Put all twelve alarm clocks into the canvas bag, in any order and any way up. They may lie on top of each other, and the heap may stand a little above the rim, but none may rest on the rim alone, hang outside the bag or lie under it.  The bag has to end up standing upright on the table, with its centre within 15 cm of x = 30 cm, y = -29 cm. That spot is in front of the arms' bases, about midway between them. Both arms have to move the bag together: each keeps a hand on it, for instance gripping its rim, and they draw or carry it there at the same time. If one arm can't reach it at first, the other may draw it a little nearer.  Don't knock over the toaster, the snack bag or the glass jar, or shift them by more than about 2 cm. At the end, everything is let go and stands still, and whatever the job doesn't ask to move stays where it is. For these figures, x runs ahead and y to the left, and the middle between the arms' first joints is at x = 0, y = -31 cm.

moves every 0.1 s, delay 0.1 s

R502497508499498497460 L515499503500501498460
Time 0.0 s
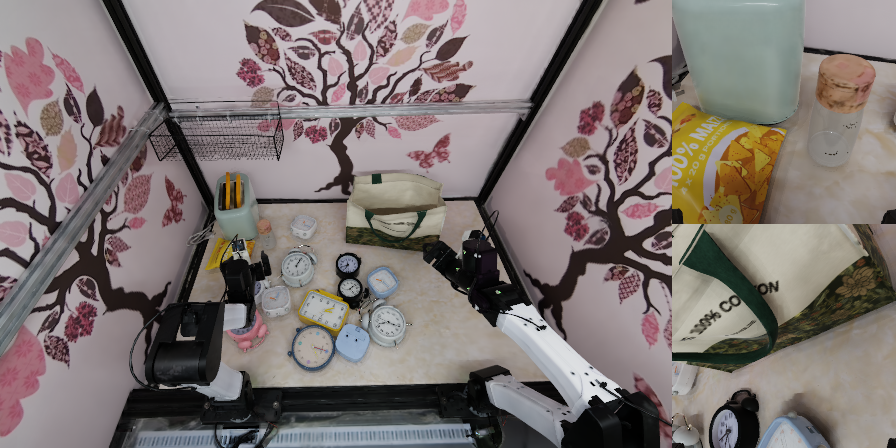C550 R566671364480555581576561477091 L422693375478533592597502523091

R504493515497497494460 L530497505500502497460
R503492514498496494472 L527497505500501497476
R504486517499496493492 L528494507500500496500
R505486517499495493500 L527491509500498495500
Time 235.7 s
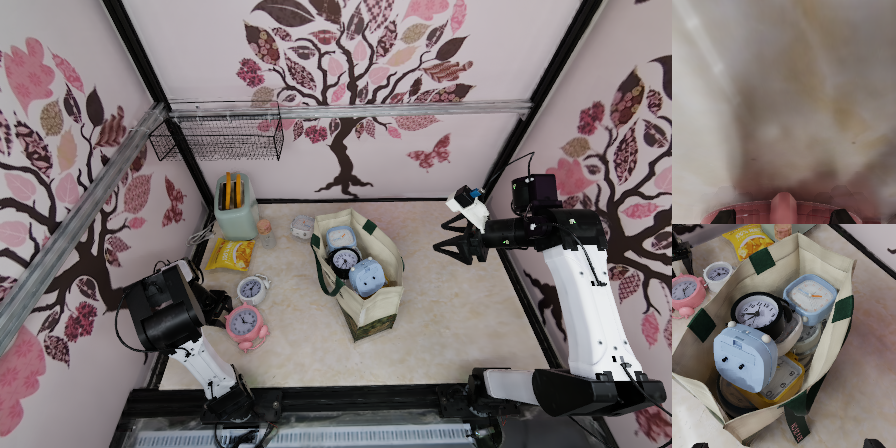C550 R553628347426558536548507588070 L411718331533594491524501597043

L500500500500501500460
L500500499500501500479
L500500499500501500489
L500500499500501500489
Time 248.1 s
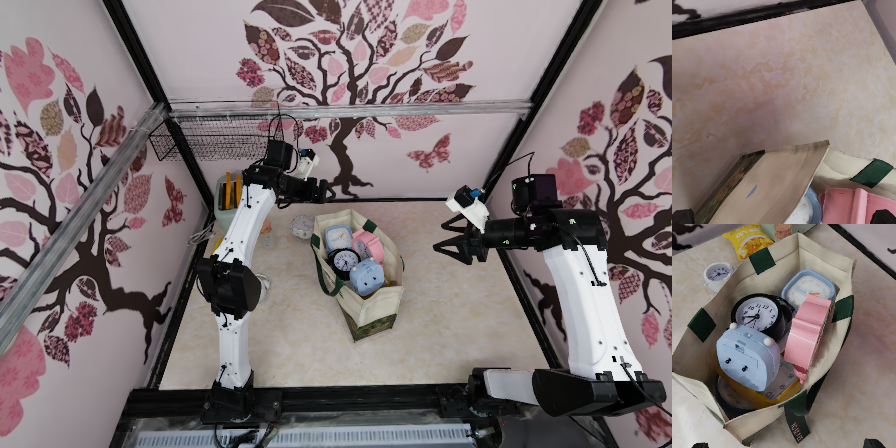C550 R553628347426558536548507588070 L483651402560567543579459454080

L468545512493498516500
L470549510493499517500
L467552513493499518500
L472547511493498515500
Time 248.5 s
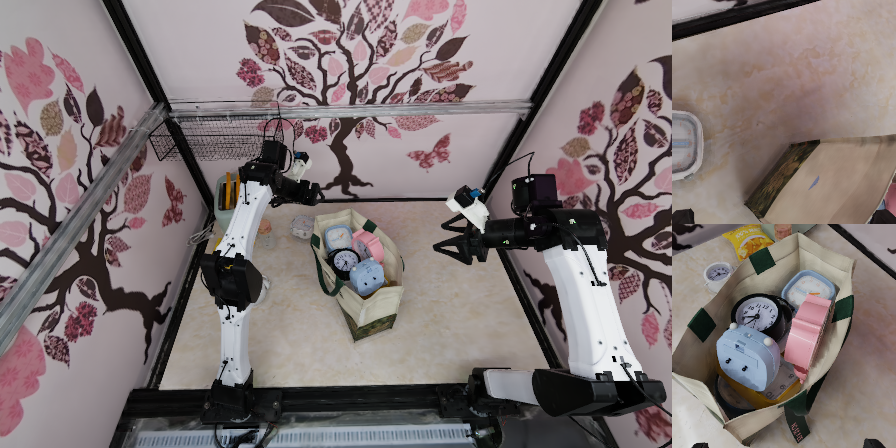C550 R553628347426558536548507588070 L474658406549575544585470456080

L473551509493498516500
L474553507493498518500
L475558507492499519500
L475566508492499520500
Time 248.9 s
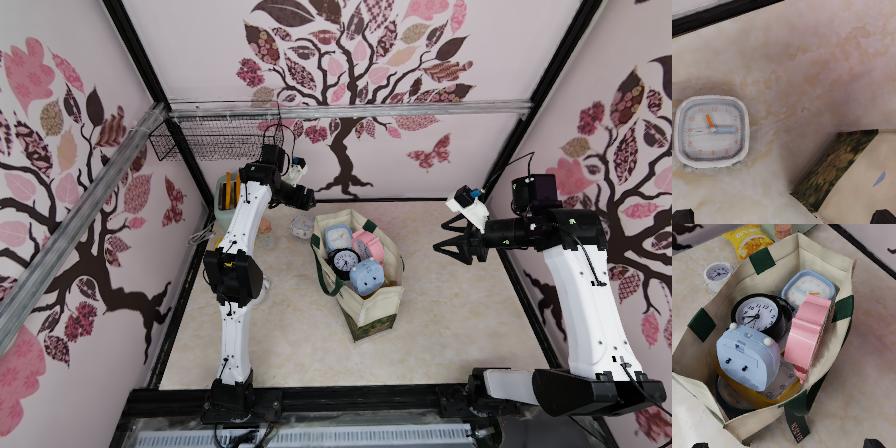C550 R553628347426558536548507588070 L466666409537582543589483457080

L475571507491499521500
L477569505491498520500
L484554505494499515500
L487547504495499513500
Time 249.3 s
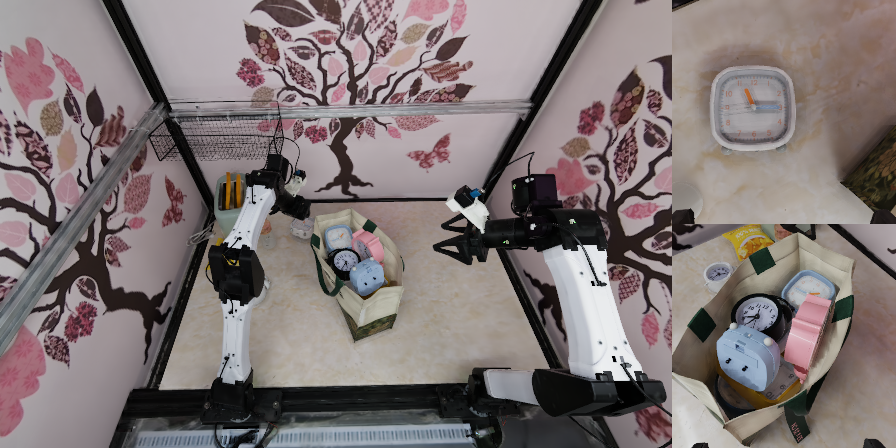C550 R553628347426558536548507588070 L460679410522589539591497458080

L489543503495499512500
L491542502495499511500
L493542501494499510500
L494542499494499509500
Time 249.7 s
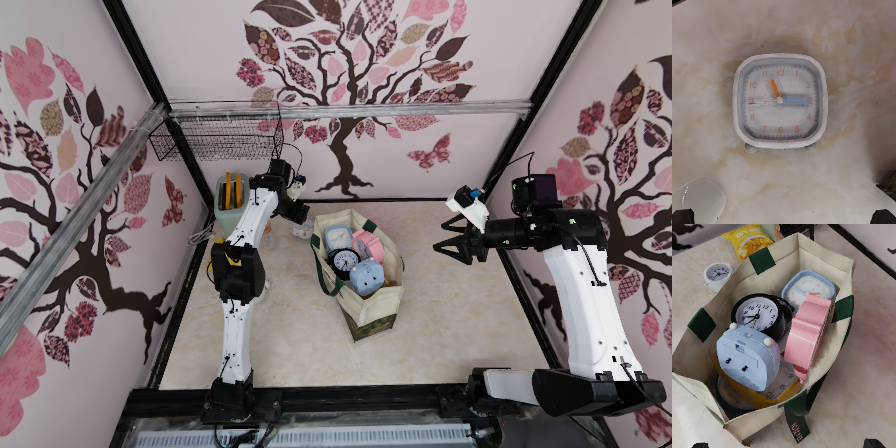C550 R553628347426558536548507588070 L457684411512591540591506458080

L494540499494499508500
L494538498494499507500
L495535498494499506500
L495536498494499506500
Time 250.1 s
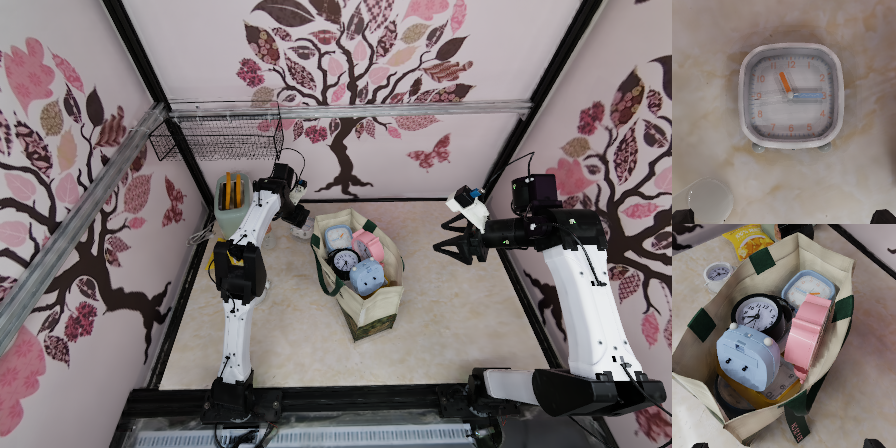C550 R553628347426558536548507588070 L455688412507592539590511458080

L496537497493499506500
L498535496493499505500
L499532496493499504500
L499529495493499503500
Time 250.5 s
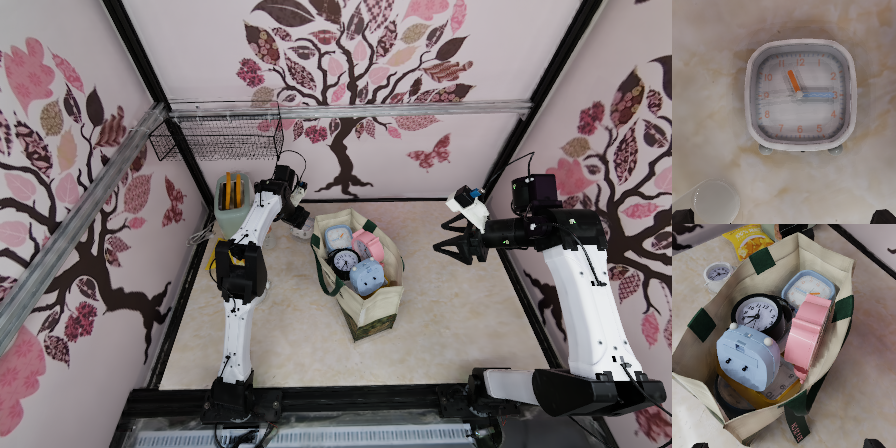C550 R553628347426558536548507588070 L454690412504592539590513458080

L499528495494499502500
L498528495494499502500
L499525495494499502500
L500517497496499501500
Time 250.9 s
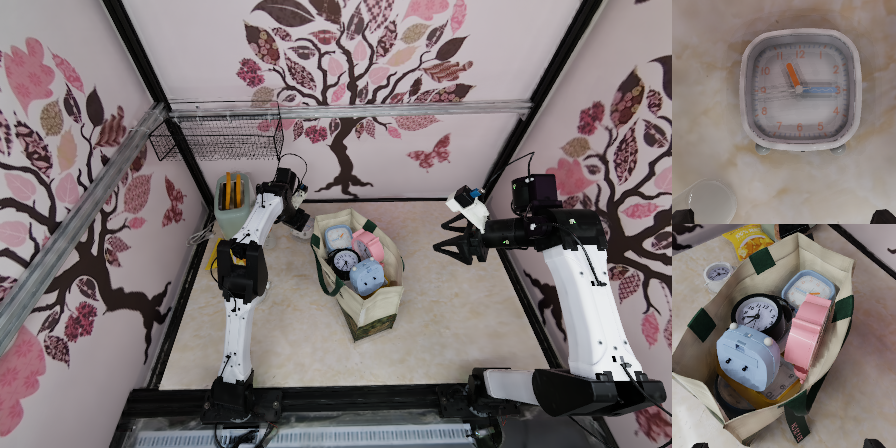C550 R553628347426558536548507588070 L454695411503593536590514458080

L500506498
L500498499
L500496499
L500496499
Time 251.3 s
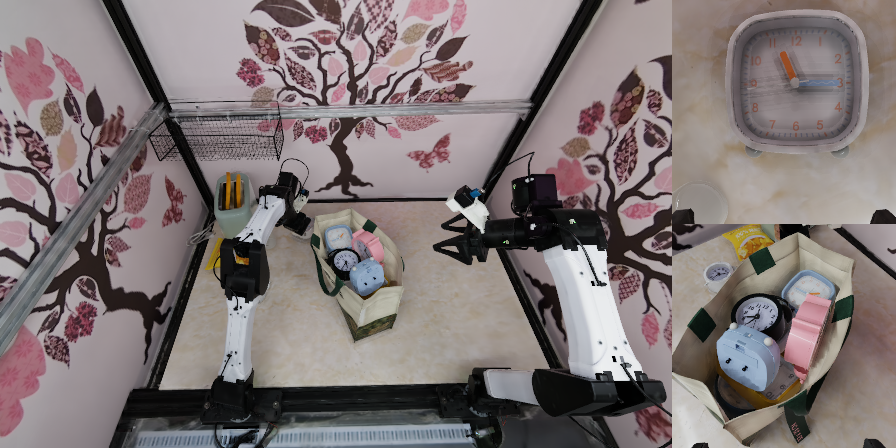C550 R553628347426558536548507588070 L454699411502594533589513457080

L500496499
L500496500
L500496500
L500495500
L500495500
L500496500
L500496500
L500496500
L500496500
L500496500
L499496500
L500496500
L500496500
L500497500
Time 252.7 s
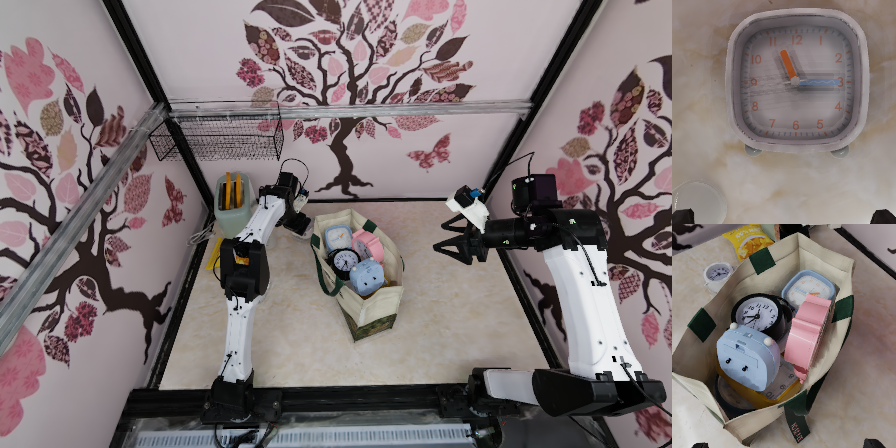C550 R553628347426558536548507588070 L454699411502594533590513458080

hold
hold
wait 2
L500511499
L499521497500499500500
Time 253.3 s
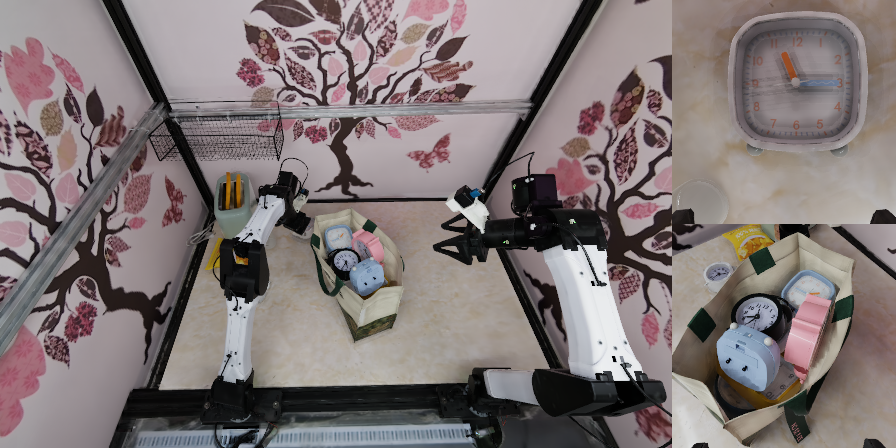C550 R553628347426558536548507588070 L454698411502594534590513458080

L501531501
L503532509
L504521514504499499500
L505524515503499500500
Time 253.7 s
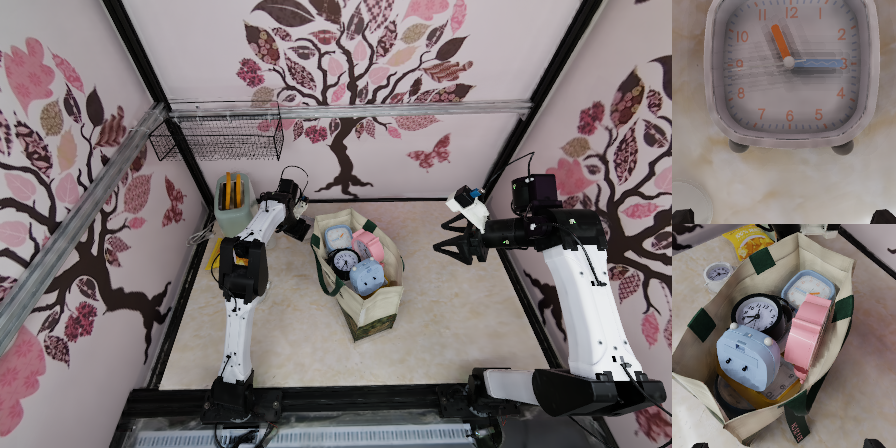C550 R553628347426558536548507588070 L454704409502595532590513458081

L505532511
L505537509
L503537506497500501500
L502536505497500501500
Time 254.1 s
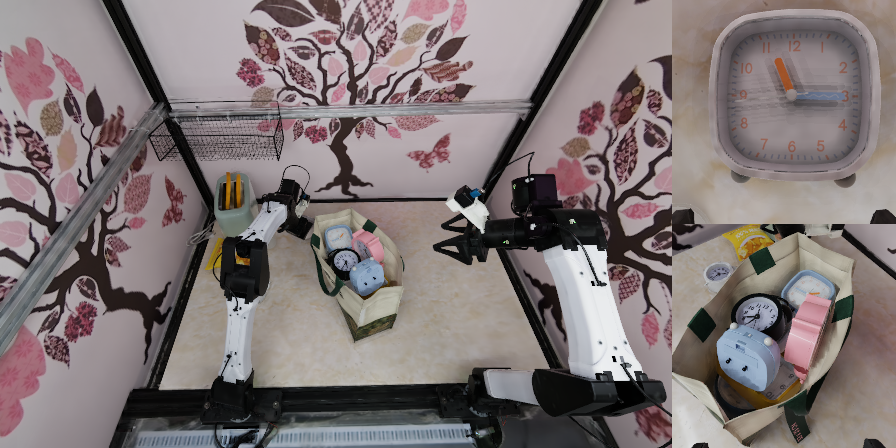C550 R553628347426558536548507588070 L455706412502593536590514459081

L501533505
L502532506
L502534505497500501500
L502535504497500501500
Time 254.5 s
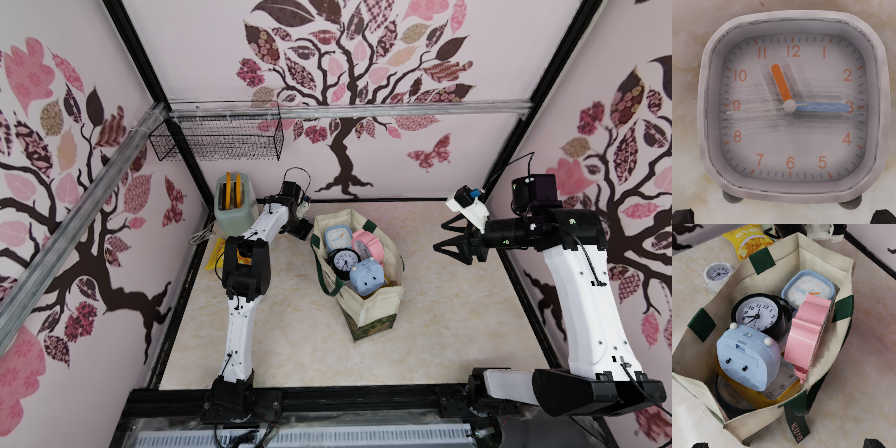C550 R553628347426558536548507588070 L456709413502593536590514459081

L502533505
L502529505
L502527504
L502525503
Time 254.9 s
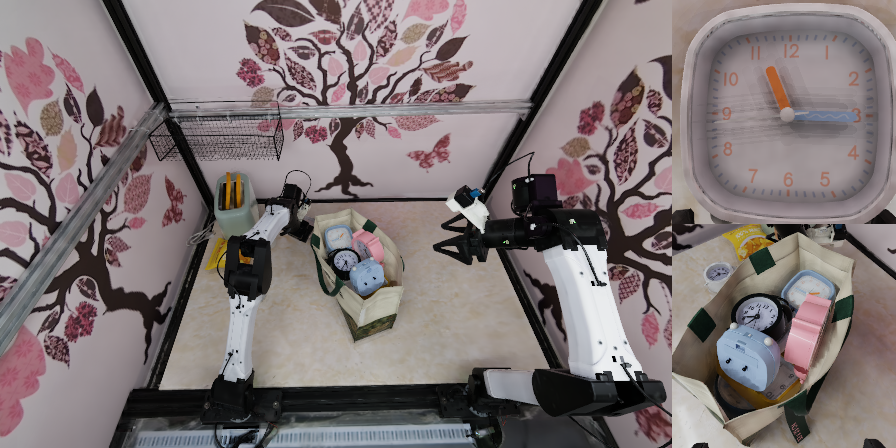C550 R553628347426558536548507588070 L456712414502593536590514459081

L501524502
L501524502
L501524502497499501500
L501524501497499501500
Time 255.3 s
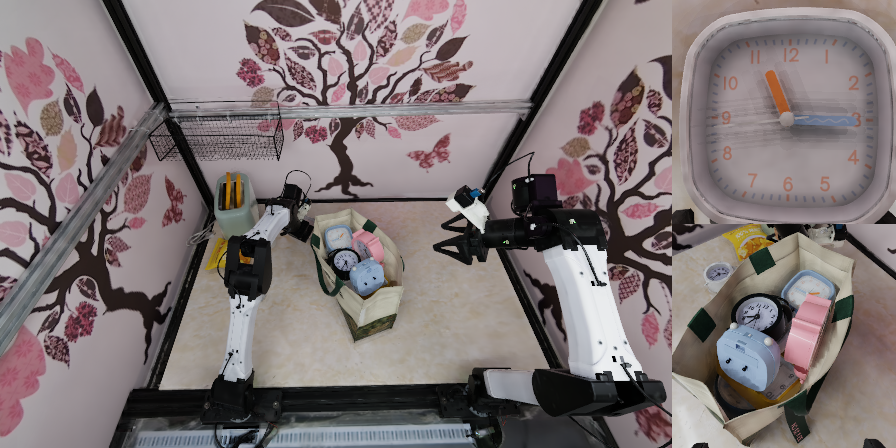C550 R553628347426558536548507588070 L456713414502593536590514459081

L501520501
L501510501
L500499503
L500496504
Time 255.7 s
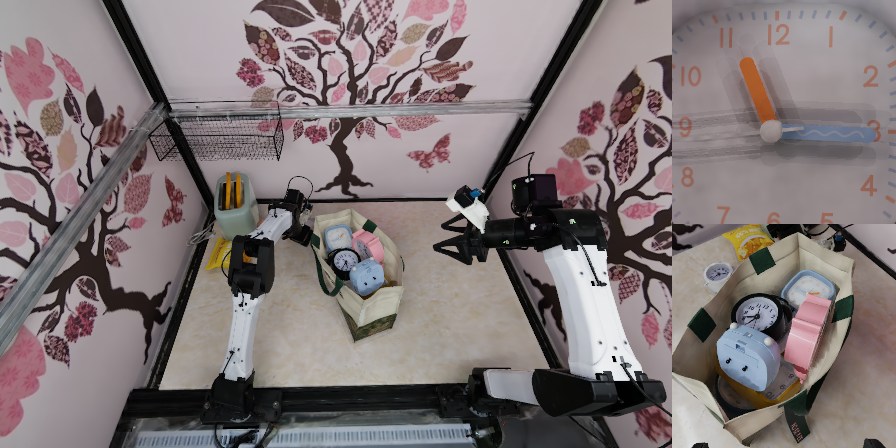C550 R553628347426558536548507588070 L456719414501595532590513459081

L500496503
L500498501
hold
hold
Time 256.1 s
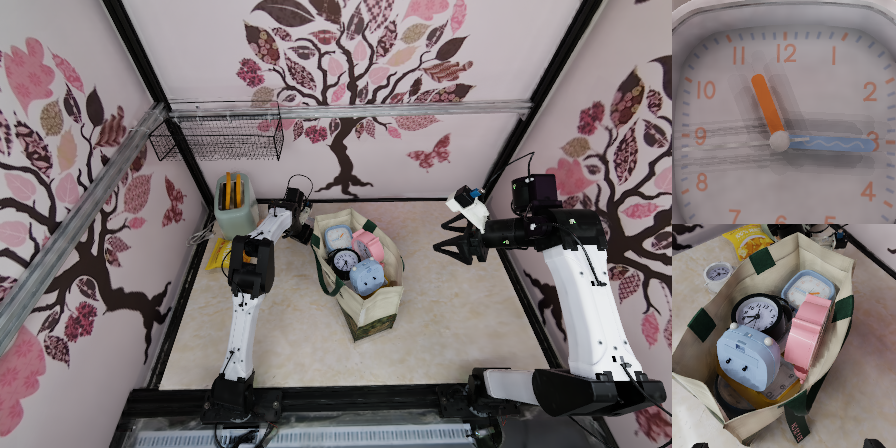C550 R553628347426558536548507588070 L456718415501594534590513459081

hold
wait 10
L500501499499500500462
L500501499499500500462
L500501499500500500476
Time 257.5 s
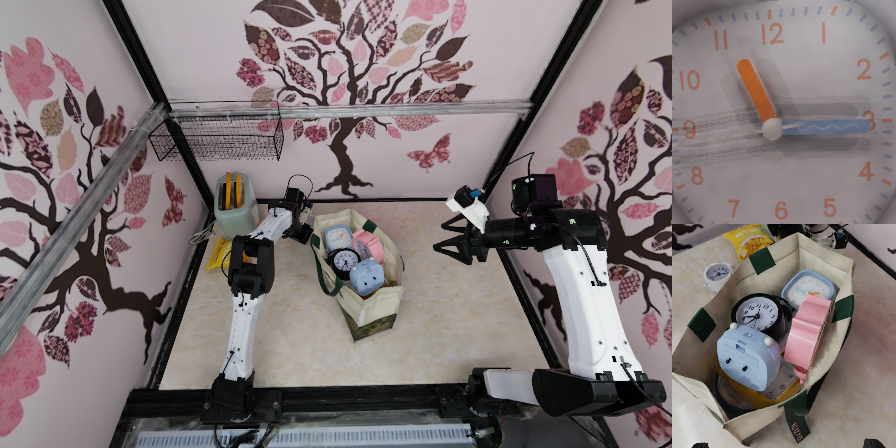C550 R553628347426558536548507588070 L456718414501594534590513459068

L500500500500500500475
L500500501500500500475
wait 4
L500489502
L501478502
L500460501
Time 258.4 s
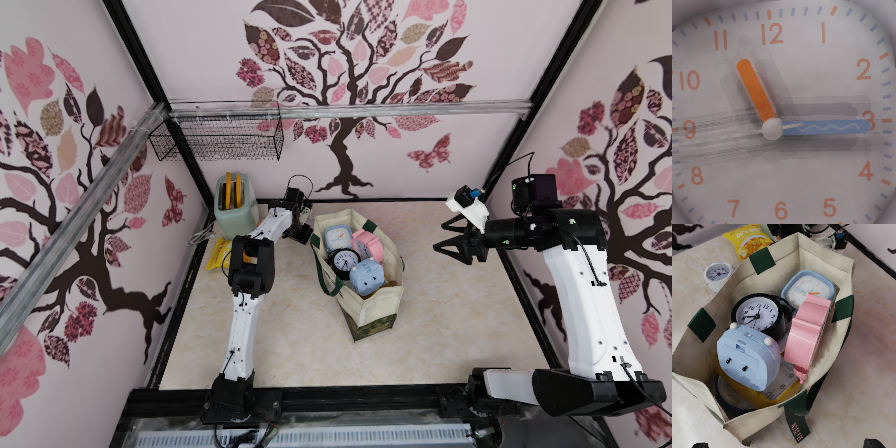C550 R553628347426558536548507588070 L456718414501594533590513459068

L500447498501499499490
L500436491502496496490
L500428484502493494490
L501418478503489491490
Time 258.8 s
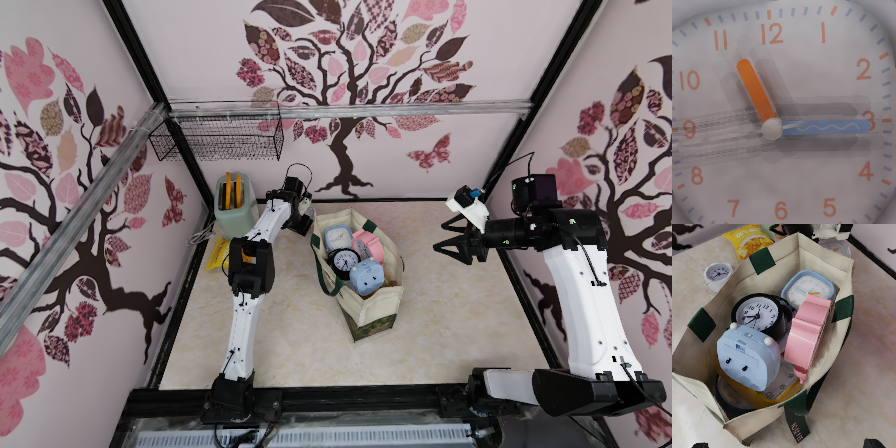C550 R553628347426558536548507588070 L456706415501594533591513461068

L503426484505491492490
L505418484507490490490
L508418478507488488490
L510415472506485486490
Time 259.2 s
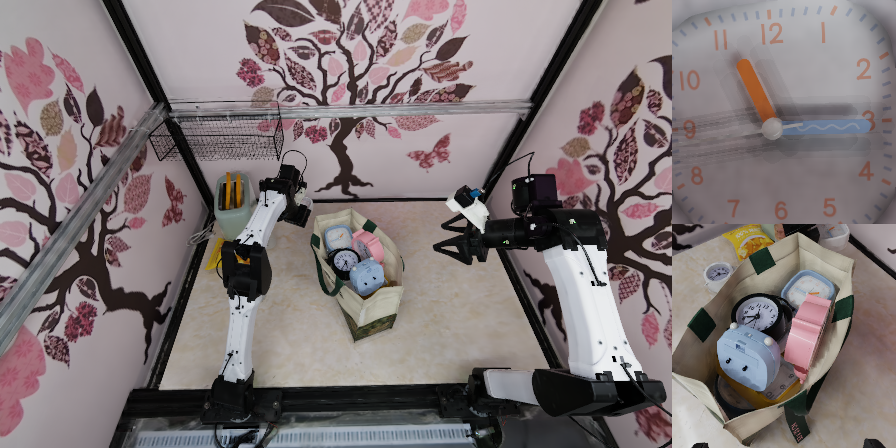C550 R553628347426558536548507588070 L457690411503593535595508471068

L508431476505489489490
L513429473507487488490
L518431466506486487490
L528433456504483486490
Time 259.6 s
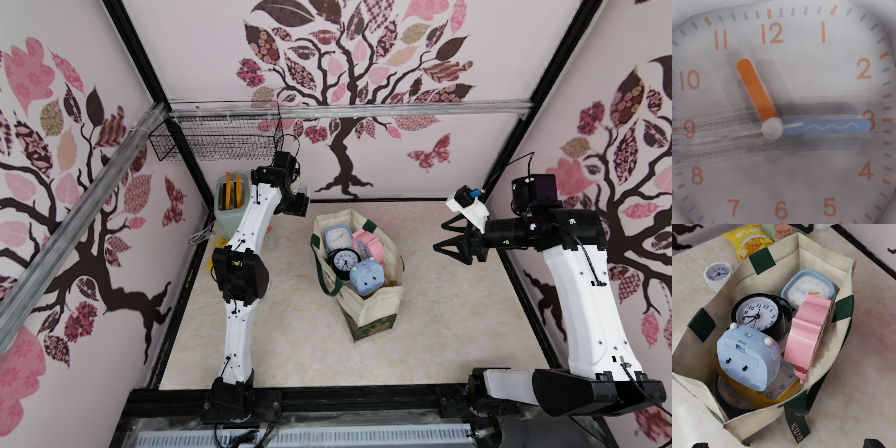C550 R553628347426558536548507588070 L459673406506591540599500484068

L536433450503482485490
L537445452502483487490
L533457457501485489490
L527466461501485492490
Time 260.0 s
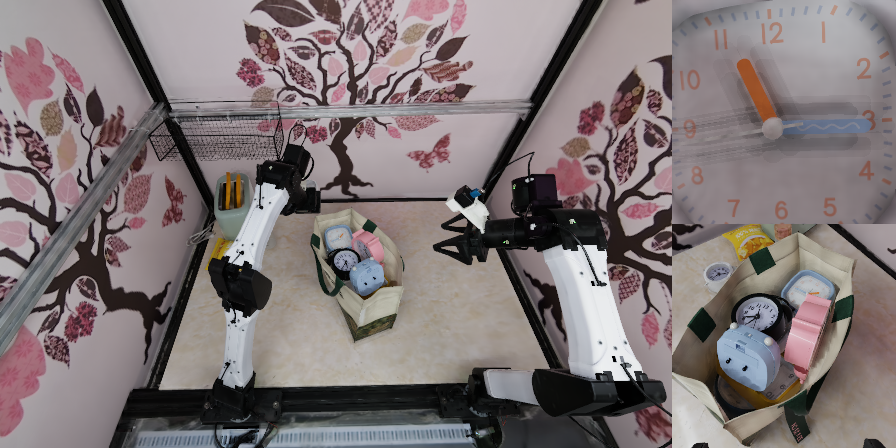C550 R553628347426558536548507588070 L472658393512590542599488497068

L514474473502488495490
L513476474502487495490
L516478471501487495490
L518479470501488495490
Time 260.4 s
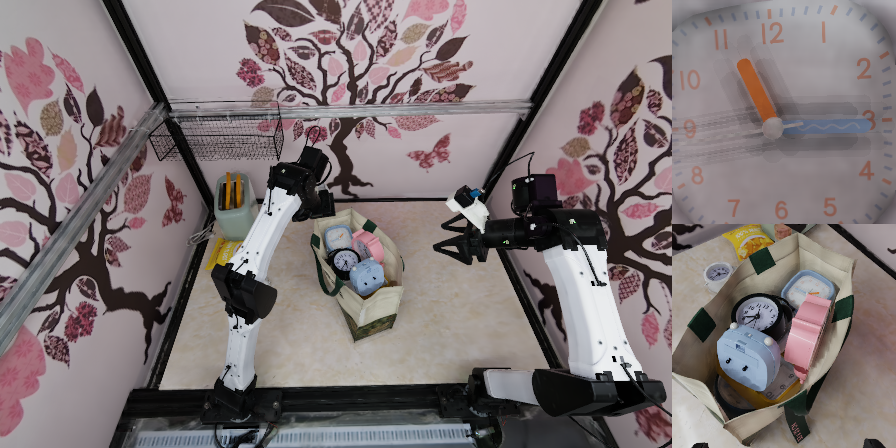C550 R553628347426558536548507588070 L481655386512590541598483508068

L524483467500488495490
L525485467500487495490
L515486474500488496490
L514493477499487496490
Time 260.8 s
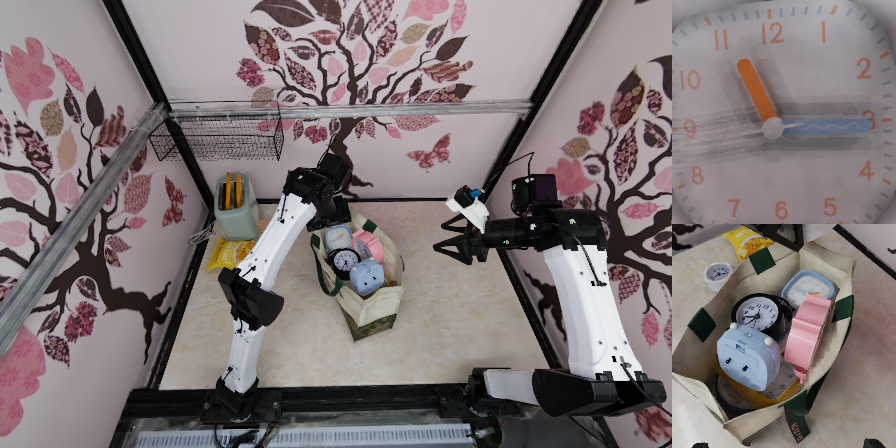C550 R553628347426558536548507588070 L490654378512591540597480516068

L515498479498486496490
L509497485499487497490
L506505493498489498490
L502512501498490499490
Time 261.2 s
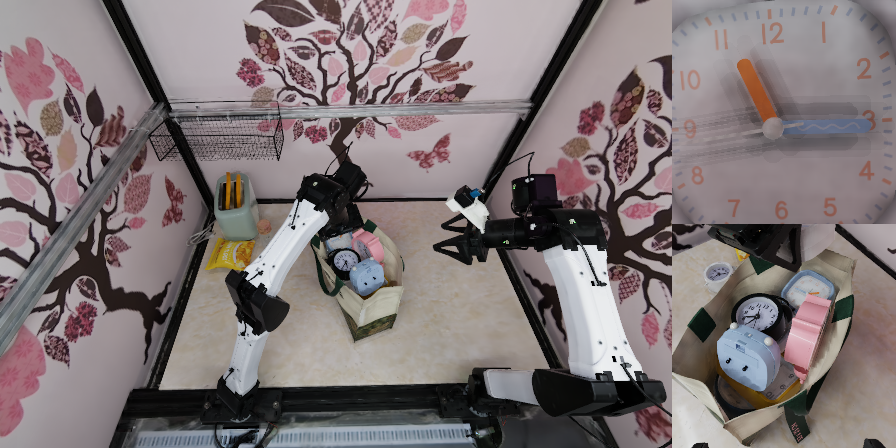C550 R553628347426558536548507588070 L499655371512592537593477527068

L500517506497490500490
L500518508497492501490
L500516508499494501490
L498511507501496500490
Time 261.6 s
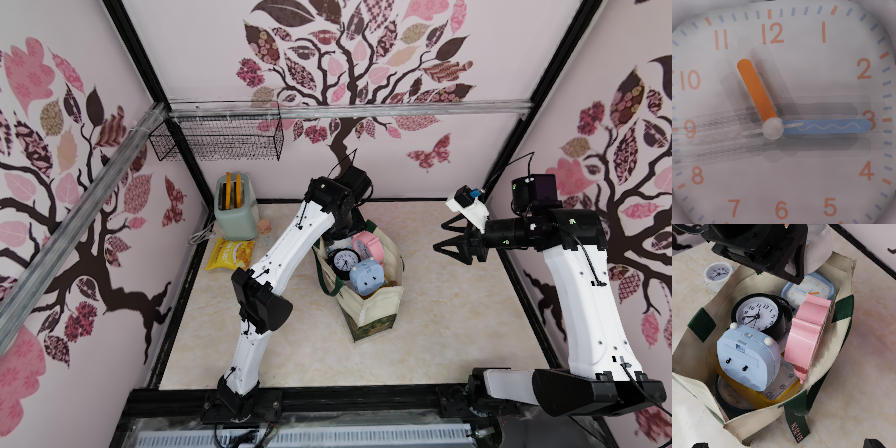C550 R553628347426558536548507588070 L500660371510594534591478535068

L497507506502497500490
L496502506503498499490
L496496506505498498490
L496496505505498498490
